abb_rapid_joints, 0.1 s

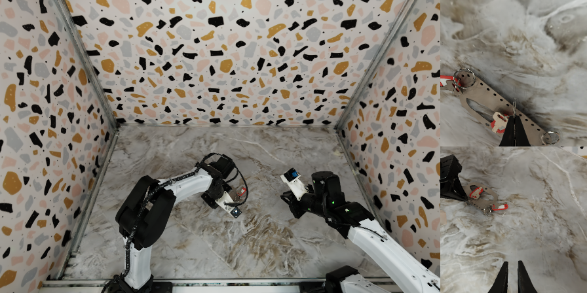R joints 19 58 40 -27 -14 -14, 270 -169 150, 57 45 -69, 62 -78 0, 11. L joints -38 111 75 -41 4 100, 314 49 34, 14 -20 -97, -66 72 -24, 2. Camera -115 75 875, 64 -2 -77, -1 -100 2
T_ROB_R: MoveAbsJ [18.5,58.4,39.6,-26.5,-14.1,-13.5], vmax, fine, tool0;
T_ROB_R: g_MoveTo 11.4;
T_ROB_L: MoveAbsJ [-38.3,110.7,75.2,-41.1,3.9,99.8], vmax, fine, tool0;
T_ROB_L: g_MoveTo 2.2;

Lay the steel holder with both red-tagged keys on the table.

T_ROB_R: g_MoveTo 10.3;
T_ROB_L: MoveAbsJ [-38.3,110.8,75.2,-41.0,3.9,99.8], vmax, fine, tool0;
T_ROB_L: g_MoveTo 0.2;
